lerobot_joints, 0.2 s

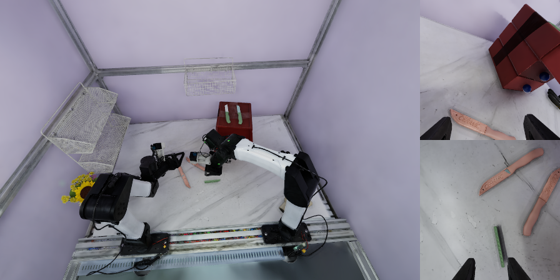R joints 45 102 85 -52 -16 -33, 259 19 145, 4 43 -90, 99 -17 -4, 30. L joints -7 94 23 55 29 -30, 374 168 124, 77 -59 -23, -37 -71 60, 69. Camera -126 19 847, 63 -3 -78, -7 -100 -2
{"right_j1.pos": 44.8, "right_j2.pos": 102.3, "right_j3.pos": 85.3, "right_j4.pos": -52.2, "right_j5.pos": -15.9, "right_j6.pos": -32.6, "right_grip.pos": 34, "left_j1.pos": -7.2, "left_j2.pos": 93.5, "left_j3.pos": 23.3, "left_j4.pos": 54.7, "left_j5.pos": 28.6, "left_j6.pos": -30.2, "left_grip.pos": 76}

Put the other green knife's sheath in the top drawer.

{"right_j1.pos": 47.3, "right_j2.pos": 109.5, "right_j3.pos": 91.1, "right_j4.pos": -52.5, "right_j5.pos": -13.3, "right_j6.pos": -35.8, "right_grip.pos": 45, "left_j1.pos": -5.5, "left_j2.pos": 93.0, "left_j3.pos": 22.8, "left_j4.pos": 51.8, "left_j5.pos": 21.5, "left_j6.pos": -22.8, "left_grip.pos": 78}
